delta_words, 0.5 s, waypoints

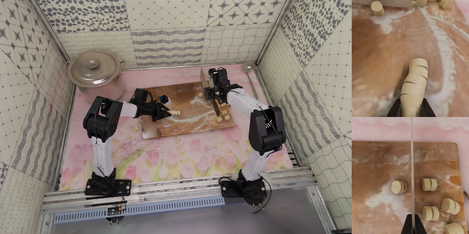R 198 830 642, -12 79 60, 98 0 20, 3. L -21 910 565, 86 48 17, 21 -4 -98, 23. Camera 944, 2 86 51, 100 -2 0

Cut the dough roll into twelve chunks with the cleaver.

R right 1 up 41 away 3 tipaway 1 close 3 L left 1 tipaway 0 close 1
